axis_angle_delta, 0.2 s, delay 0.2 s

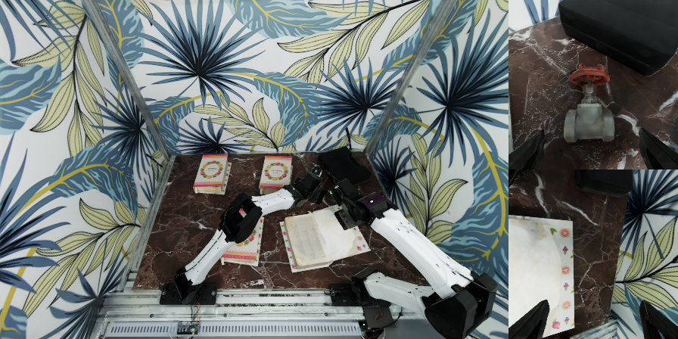R 227 -312 194, 43 -47 -77, 18 -79 58, 90. L 428 -202 60, 63 -46 -62, -58 -81 2, 92. Camera -140 45 879, 64 3 -77, 1 -100 -3

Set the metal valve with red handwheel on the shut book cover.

right position: 0.0 0.0 0.0
left position: 1.0 -0.4 -2.9; rotation: 0.79 0.55 0.27 2.4; gripper: 9.2
